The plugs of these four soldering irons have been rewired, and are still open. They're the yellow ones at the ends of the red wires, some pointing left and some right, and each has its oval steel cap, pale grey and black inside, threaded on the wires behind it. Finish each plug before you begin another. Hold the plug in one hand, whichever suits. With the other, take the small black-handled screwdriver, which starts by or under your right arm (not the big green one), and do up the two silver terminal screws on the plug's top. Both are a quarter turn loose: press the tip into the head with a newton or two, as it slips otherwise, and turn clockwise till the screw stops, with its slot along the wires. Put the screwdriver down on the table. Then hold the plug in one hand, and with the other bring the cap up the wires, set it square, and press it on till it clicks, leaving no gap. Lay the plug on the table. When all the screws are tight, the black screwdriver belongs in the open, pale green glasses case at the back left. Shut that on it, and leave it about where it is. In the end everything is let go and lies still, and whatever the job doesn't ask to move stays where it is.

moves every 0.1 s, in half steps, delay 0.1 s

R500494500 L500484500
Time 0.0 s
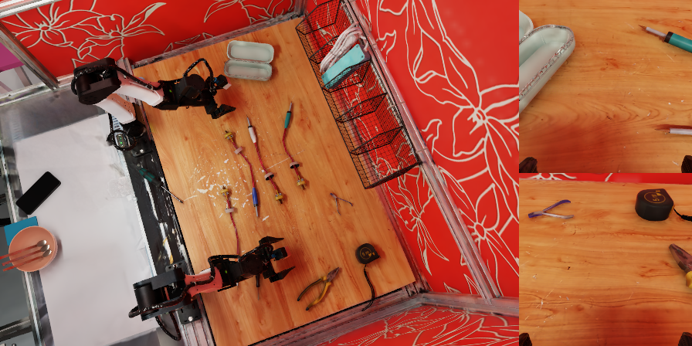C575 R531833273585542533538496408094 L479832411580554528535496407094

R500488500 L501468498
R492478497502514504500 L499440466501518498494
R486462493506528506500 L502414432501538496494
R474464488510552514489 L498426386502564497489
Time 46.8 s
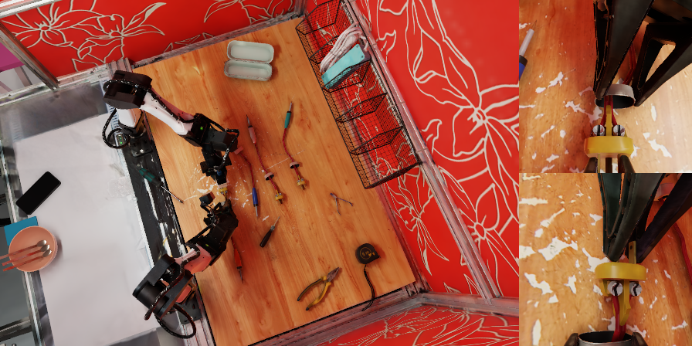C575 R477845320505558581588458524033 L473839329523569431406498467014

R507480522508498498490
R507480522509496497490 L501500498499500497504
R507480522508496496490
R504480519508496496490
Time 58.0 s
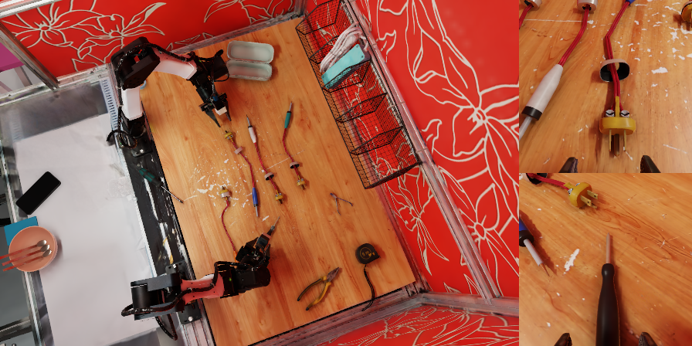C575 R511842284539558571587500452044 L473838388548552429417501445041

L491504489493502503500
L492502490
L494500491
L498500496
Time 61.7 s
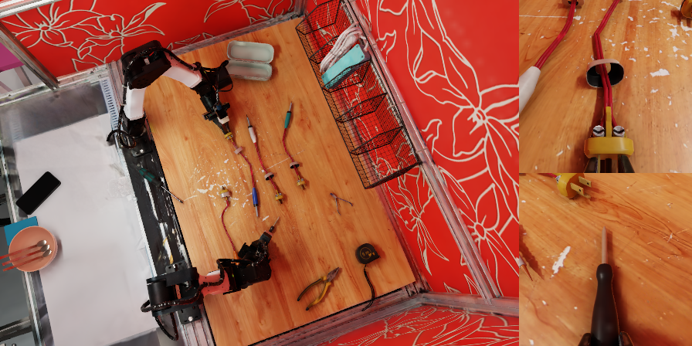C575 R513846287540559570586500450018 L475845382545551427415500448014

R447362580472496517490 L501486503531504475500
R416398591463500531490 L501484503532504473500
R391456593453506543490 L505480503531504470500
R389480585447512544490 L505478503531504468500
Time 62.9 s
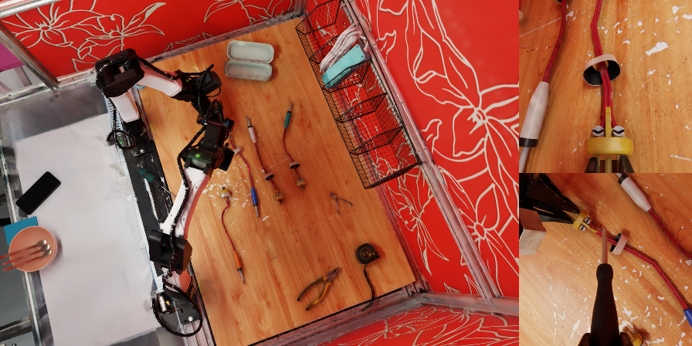C575 R475811355510592539593506463018 L473842381558562446418542461014

R489572505458508516490 L512474503517504475500
R501560484469506511490 L511476502510504481500
R499528468481504507490 L510478499505502484500
R501502477491502503490 L510478499504502486500
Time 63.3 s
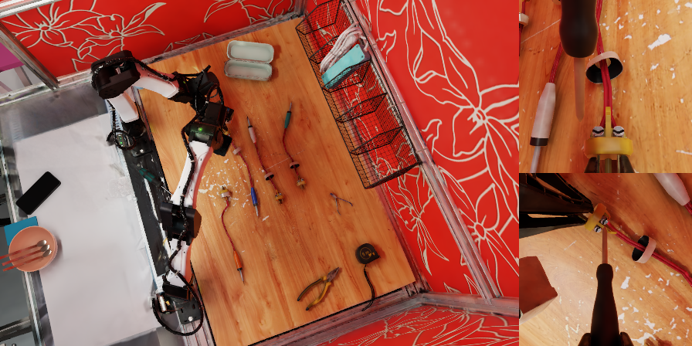C575 R472822361505597522592505460018 L473842382560562450420549465014

R502498482494502501490 L508478498503504485500
R504498483494502501490 L507480497502504487500
R504498483494502501490 L504488498501502491500
R502498482 L502492497
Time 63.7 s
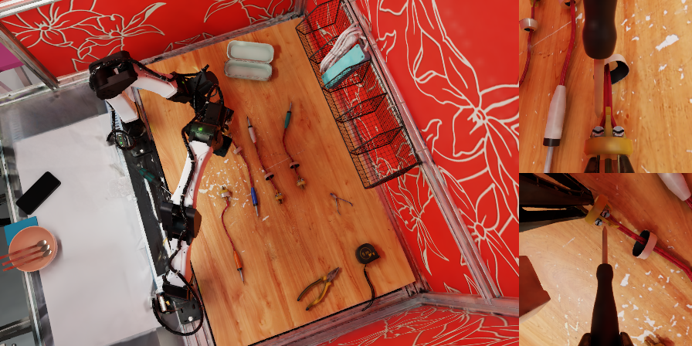C575 R472822361505598521592504460018 L474840382564560451423554467014

R503498485 L501494496
R503496488 L499496497
R503496492 L498498496
R501494496 L498500496
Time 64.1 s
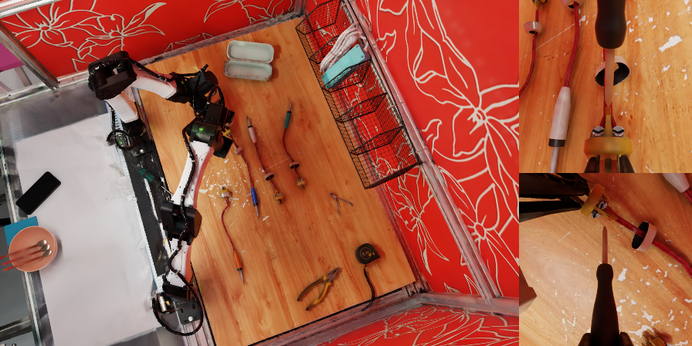C575 R472822359504598519591504459018 L474839382564559451424556467014

R498494499
R498494499
R499494502
R499494502
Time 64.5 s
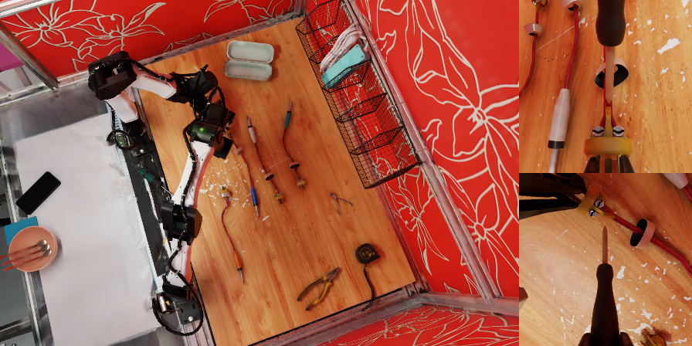C575 R472823359504598518591504459018 L474839382564559450424555467014

R499492502
R499492502
R499492502
R501492503
R501494503
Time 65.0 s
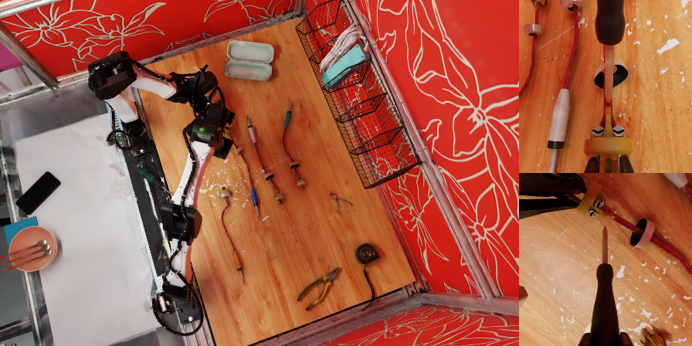C575 R472822359504598518591504459018 L474839382564559450424555467014

hold
hold
R503498517
R506498530499500502490
R507506533
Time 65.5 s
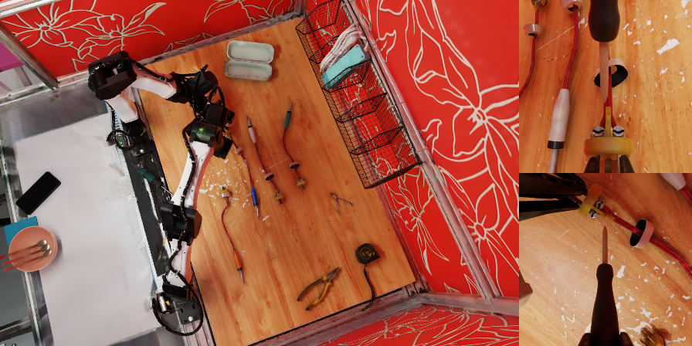C575 R473820360504598520591504459018 L474839382564559450424555467014

R505538522491500503490
R499564497482500505490
R498560496482500505490
R500546500488500504490
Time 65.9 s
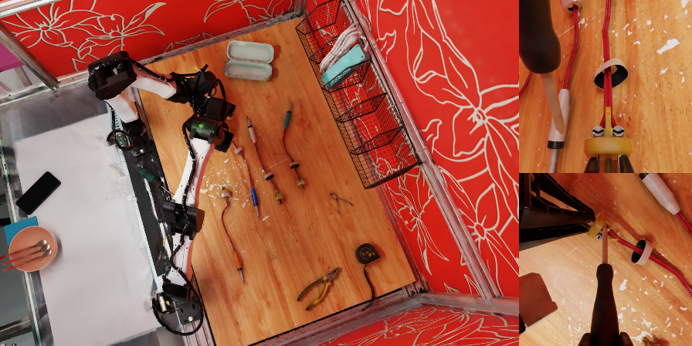C575 R474817364505597523591505459018 L474839382564559450424555467014

R500544500491500503490
R501542503491500503490
R501540503491500503490
R501538503492500502490
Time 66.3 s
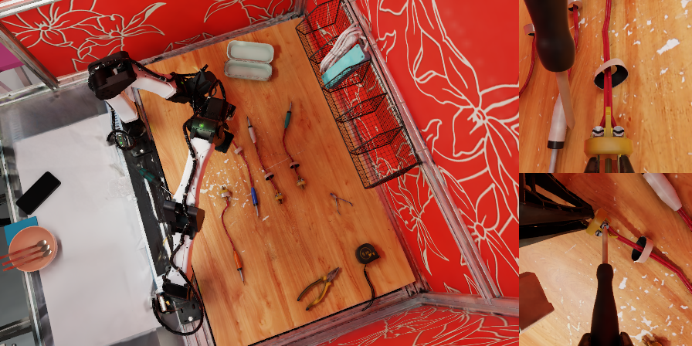C575 R474819363505598521591505459018 L474839382564559450424555467014

R501534503493500503490
R500522500
R500512500
R500508500
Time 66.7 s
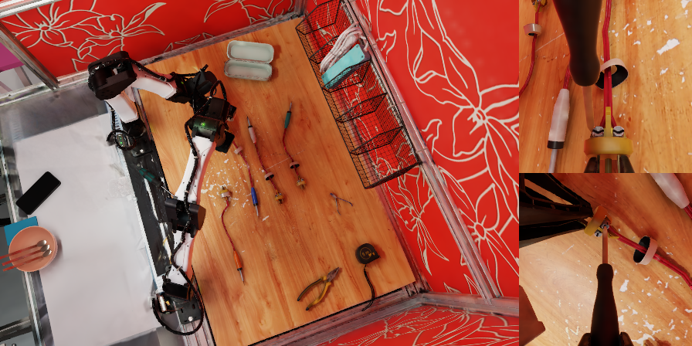C575 R473822364504598519591505459018 L474839382564559450424555467014

R501508498
R502506501
hold
hold
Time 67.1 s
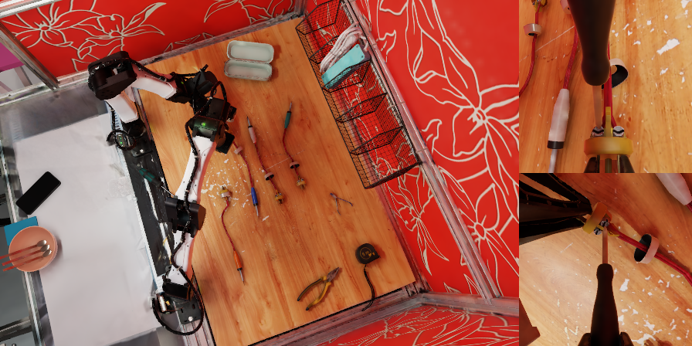C575 R473823363503598518591504459018 L474839382564559450424555467014

R501494503
R501494503
R501494503
R502494501
R500494500
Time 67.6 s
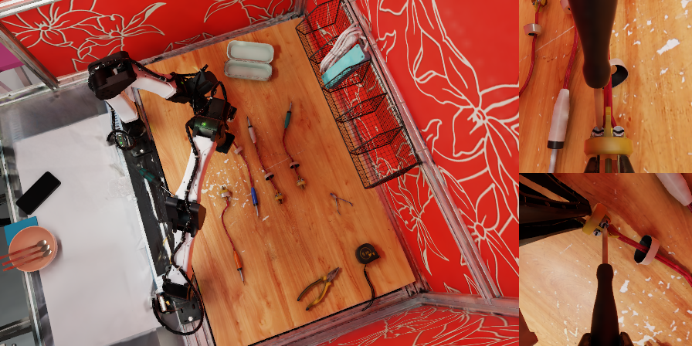C575 R473824364503598518591504459018 L474839382564559450424555467014

R500494500
R500494500
R500494500
R500494500
R500494500
R500496500
R500496500
R501500503
R501506506
R501504506 L500500500500500500490
R502504504
R501504503 L500500500500500500504
R501506503
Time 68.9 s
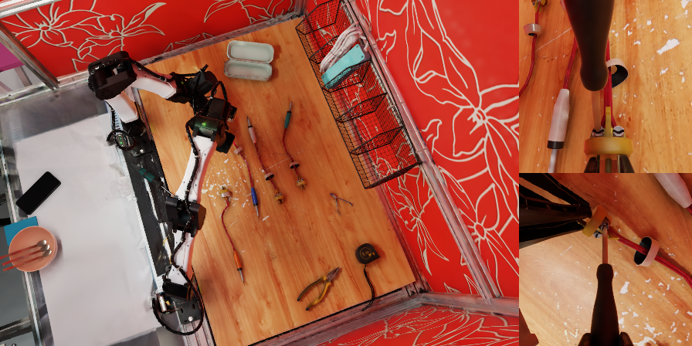C575 R474824364503598518591505459018 L474839382564559450424555467014

R501504503
R501506503 L500500500500500500490
R500506500
R500504500 L500500500500500500504
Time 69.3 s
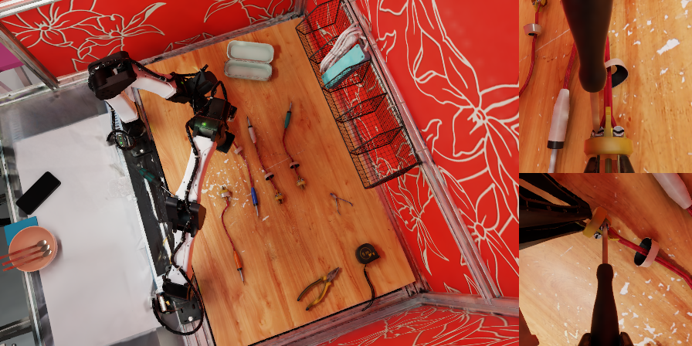C575 R474824364503598519591505459018 L474839382564559450424555467014

R500506500
R500506500
R500504500 L500500500500500500490
R500504500
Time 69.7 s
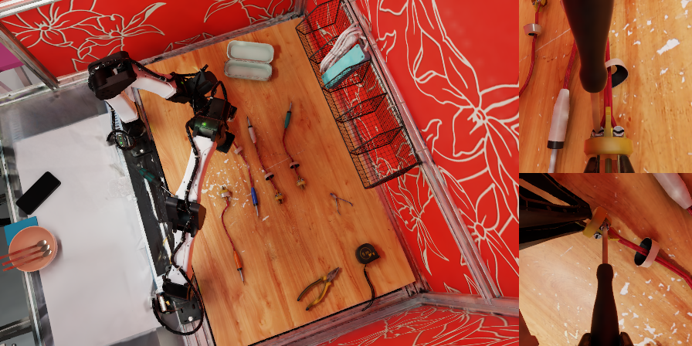C575 R474824364503598519591505459018 L474839382564559450424555467014

L500500500500500500504
hold
hold
L500500500500500500490
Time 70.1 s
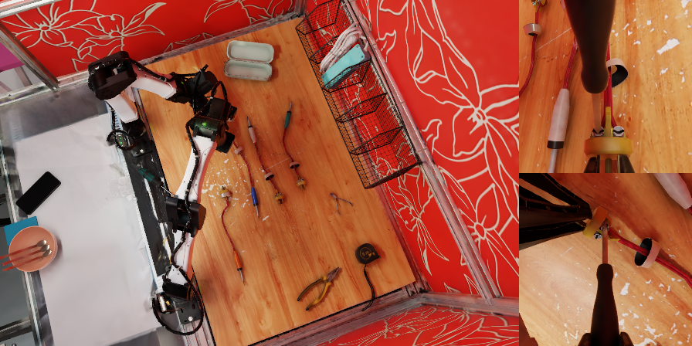C575 R474824364503598519591505459018 L474839382564559450424555467014

R502504504
R503506509 L500498500500500500504
R503506509503508507490
R502506508506514513490
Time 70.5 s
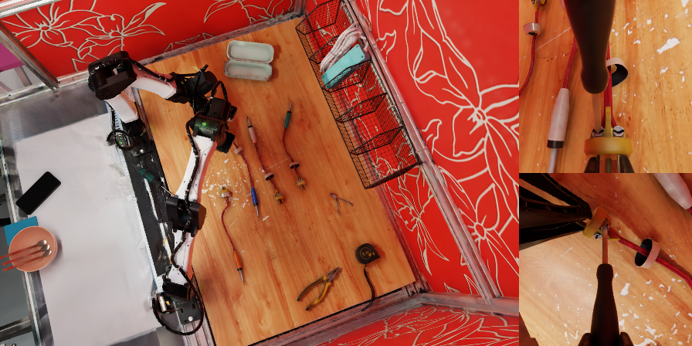C575 R474824364503598519591505459018 L474840382564559451424555467014

R501504506511528524490 L501498498497502501490
R501504506516540534490 L501496496
R501496503519548541490 L504490493496504495504
R502492504519554544490 L508486496497504493500
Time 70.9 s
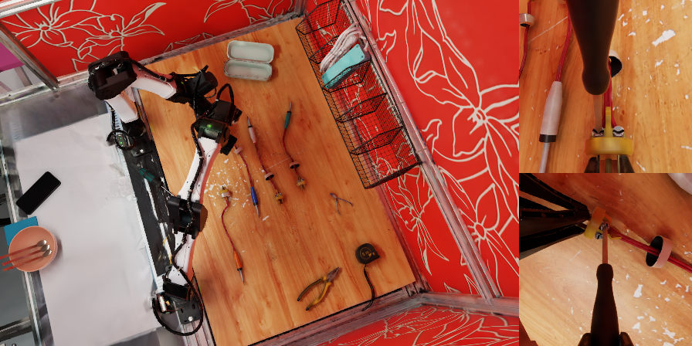C575 R473826365493597523584518449018 L473841383563562452422553466014

R501492506519554544490 L508486496497504493500
R501492506519556544490 L508488496497504493490
R501492506520556546490 L508488496497504493490
R500492507520556546490 L508488496497504493504
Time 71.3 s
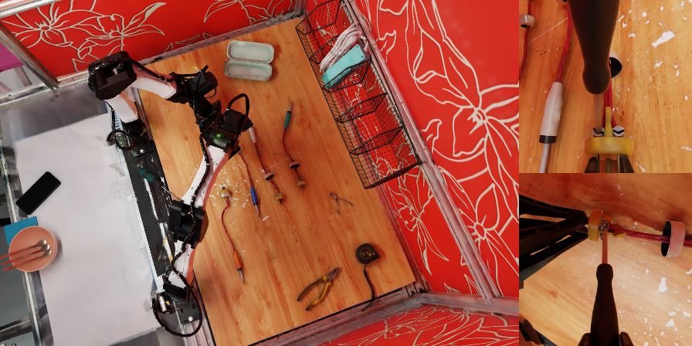C575 R472826364480591536562540432018 L473841382563561452422553466014

R501492510520556546490 L508490498499502494500
R501494510518554545490 L507492500
R500494512518554545490 L506492499
R500494512517554547490 L506494499
